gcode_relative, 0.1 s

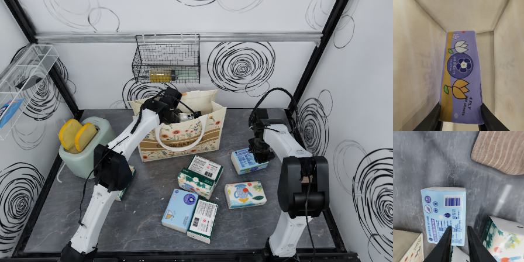R 376 -320 106, 18 -16 -97, -95 -28 -13, 23. L 521 -2 128, 38 -34 -86, -92 -16 -35, 47. Camera -127 -51 879, 64 -1 -77, -1 -100 1

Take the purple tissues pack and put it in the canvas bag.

T1 G91 G1 X0.0 Y0.0 Z0.0 A0.0 B0.0 C0.0 S22.6
T2 G91 G1 X0.0 Y0.0 Z0.0 A0.0 B0.0 C0.0 S42.1
